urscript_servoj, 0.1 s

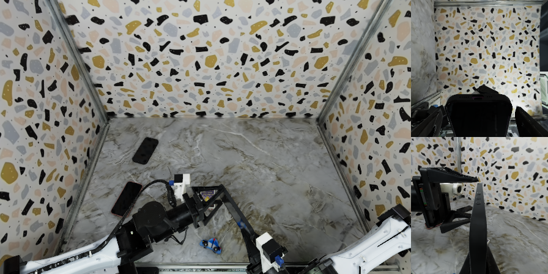R joints 117 56 38 -7 87 21, 58 -54 288, 88 48 -1, 48 -87 8, 10. L joints -62 45 27 21 0 -90, 146 19 305, 47 -88 5, -3 5 100, 81. Camera -138 62 889, 65 -1 -76, 0 -100 1
servoj([2.0454, 0.9795, 0.6560, -0.1167, 1.5229, 0.3678]) # right
rq_move(226) # right
servoj([-1.0773, 0.7772, 0.4626, 0.3598, 0.0001, -1.5735]) # left
rq_move(33) # left

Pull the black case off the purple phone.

servoj([2.0457, 0.9773, 0.6544, -0.1143, 1.5347, 0.3643]) # right
rq_move(255) # right
servoj([-1.0773, 0.7768, 0.4669, 0.3556, 0.0001, -1.5736]) # left
rq_move(45) # left
